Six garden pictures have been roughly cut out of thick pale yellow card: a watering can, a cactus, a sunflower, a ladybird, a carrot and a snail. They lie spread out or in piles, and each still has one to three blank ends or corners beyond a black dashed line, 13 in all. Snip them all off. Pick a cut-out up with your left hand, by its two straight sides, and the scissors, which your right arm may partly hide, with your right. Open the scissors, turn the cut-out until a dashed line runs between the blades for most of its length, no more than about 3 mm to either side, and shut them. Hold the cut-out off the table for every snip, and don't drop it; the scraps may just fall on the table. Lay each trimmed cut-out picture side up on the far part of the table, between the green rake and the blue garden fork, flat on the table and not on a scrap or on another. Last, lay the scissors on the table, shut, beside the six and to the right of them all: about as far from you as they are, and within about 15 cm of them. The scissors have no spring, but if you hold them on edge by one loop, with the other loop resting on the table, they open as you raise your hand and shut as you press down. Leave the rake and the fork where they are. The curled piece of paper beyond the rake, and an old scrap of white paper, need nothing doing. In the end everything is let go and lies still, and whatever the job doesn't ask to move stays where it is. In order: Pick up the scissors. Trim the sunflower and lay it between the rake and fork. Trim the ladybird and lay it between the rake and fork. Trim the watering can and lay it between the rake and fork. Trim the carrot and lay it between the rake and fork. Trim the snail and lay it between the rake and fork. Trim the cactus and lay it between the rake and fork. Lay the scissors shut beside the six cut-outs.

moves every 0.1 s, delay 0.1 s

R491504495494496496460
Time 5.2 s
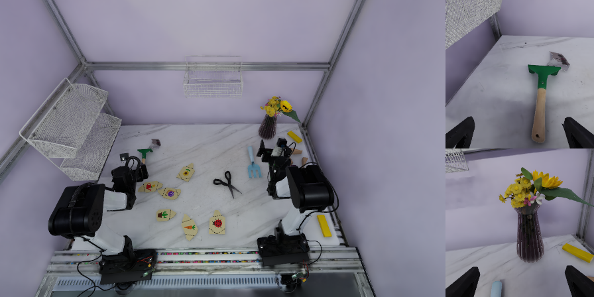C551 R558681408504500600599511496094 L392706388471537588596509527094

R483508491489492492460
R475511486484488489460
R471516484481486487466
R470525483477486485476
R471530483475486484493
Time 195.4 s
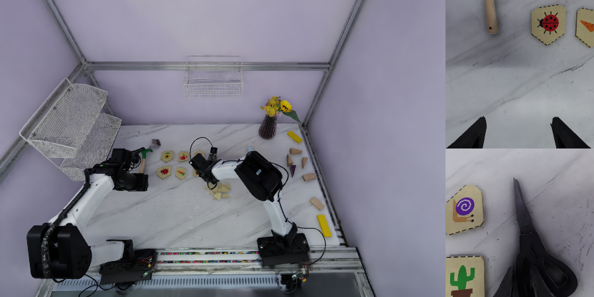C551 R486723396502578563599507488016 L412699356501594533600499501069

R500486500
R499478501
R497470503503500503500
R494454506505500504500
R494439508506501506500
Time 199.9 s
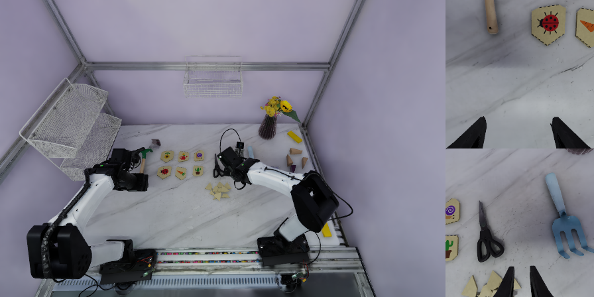C551 R514698384501578563599507489016 L412699356501594533600499501069

hold
hold
hold
hold
hold
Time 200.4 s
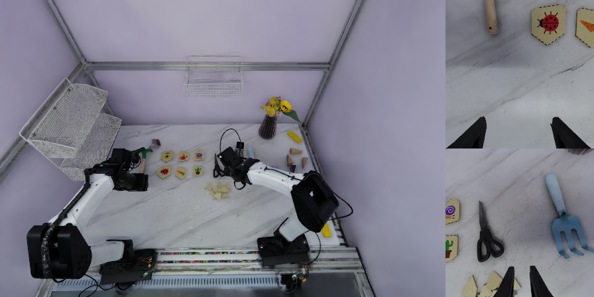C551 R514698384501578563599507489016 L412699356501594533600499501069

done
